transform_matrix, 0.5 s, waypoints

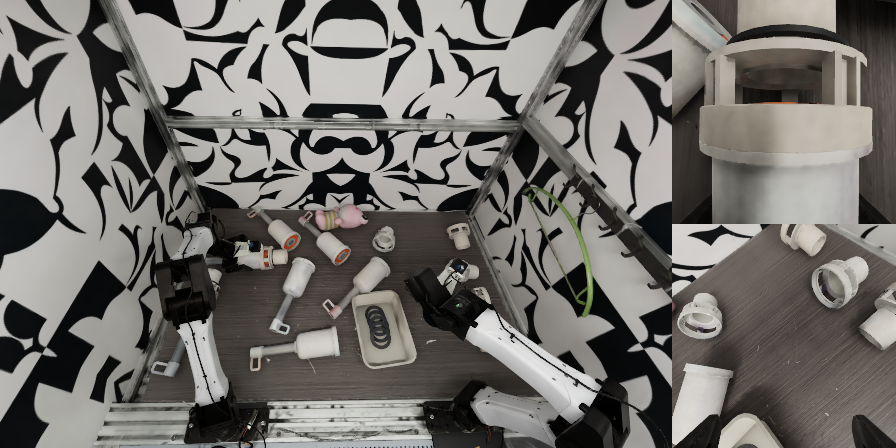R 282 -240 191, 68 -32 -66, -58 -78 -22, 79. L 478 319 50, 23 -54 -81, -97 -2 -26, 71. Camera -91 66 900, 65 -5 -76, -3 -100 4
right matrix: 0.447 -0.585 0.677 0.282 -0.539 -0.780 -0.318 -0.240 0.714 -0.223 -0.664 0.191; gripper: 0.079
left matrix: -0.128 -0.965 0.228 0.478 -0.841 -0.016 -0.541 0.319 0.526 -0.261 -0.809 0.050; gripper: 0.071

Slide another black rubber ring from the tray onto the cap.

right matrix: 0.244 -0.888 0.390 0.293 -0.645 -0.449 -0.619 -0.318 0.725 -0.100 -0.682 0.152; gripper: 0.080
left matrix: -0.114 -0.971 0.209 0.473 -0.858 -0.010 -0.514 0.327 0.502 -0.238 -0.832 0.039; gripper: 0.057
